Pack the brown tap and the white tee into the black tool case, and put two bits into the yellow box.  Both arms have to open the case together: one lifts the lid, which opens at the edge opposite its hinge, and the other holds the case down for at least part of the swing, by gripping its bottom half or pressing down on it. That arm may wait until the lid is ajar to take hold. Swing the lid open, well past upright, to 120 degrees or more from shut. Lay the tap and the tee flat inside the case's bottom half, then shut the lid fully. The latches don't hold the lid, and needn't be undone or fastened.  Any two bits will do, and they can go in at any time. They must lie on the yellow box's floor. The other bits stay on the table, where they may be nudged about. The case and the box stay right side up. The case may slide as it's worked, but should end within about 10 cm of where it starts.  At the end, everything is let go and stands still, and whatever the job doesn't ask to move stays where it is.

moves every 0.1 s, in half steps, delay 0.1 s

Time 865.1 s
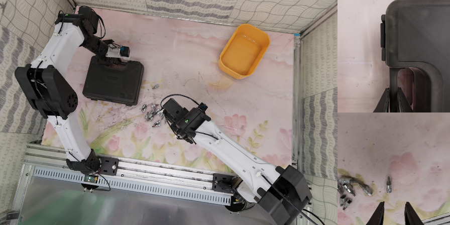C580 R515669260498600500578502437028 L446675338539592498484505401027

L496504484490502500500
L497496482492502499500
L498494484492502499500
L500496484494502499500
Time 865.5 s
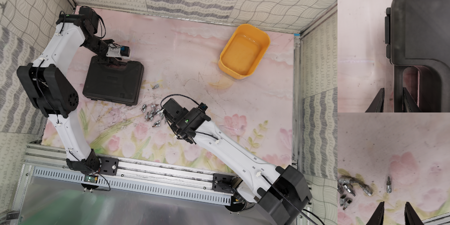C580 R515669260498600500578502437028 L445676338539592496484503401027

L502496488
L501498494
L501498496
hold
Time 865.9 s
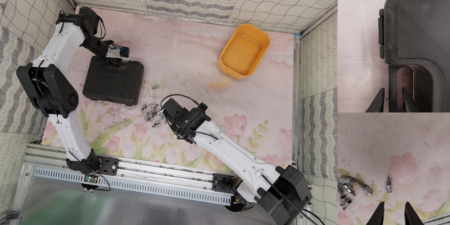C580 R515669260498600500578502437028 L445675337539592494483501401027

hold
hold
hold
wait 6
L502498498
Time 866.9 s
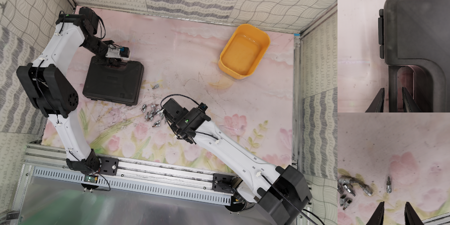C580 R515669260498600500578502437028 L445675337539592494483501401027

L502496498
L501496496
L499496496
L500496498
L499496496
L501496496
L499496496
L500496498
L500498498
L500496498
L496486499
L492476499
L478448501
L466424505
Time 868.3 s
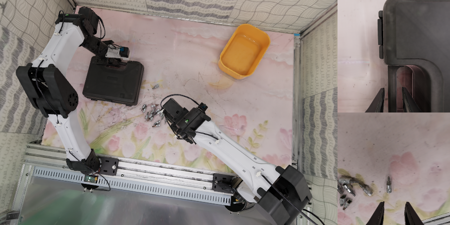C580 R515669260498600500578502437028 L444673336539592493483499401027

L458408490
L455410471
L464430441504506499500
L473444429510506498500
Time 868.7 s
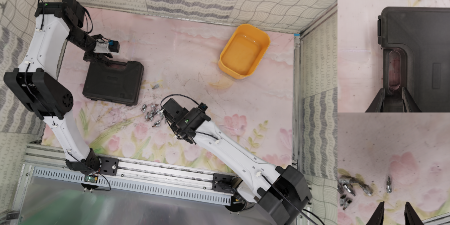C580 R515669260498600500578502437028 L438659331539592492485498401027

L481458428512508498500
L489476467516506498500
L491490479522506499500
L494504473526506496500
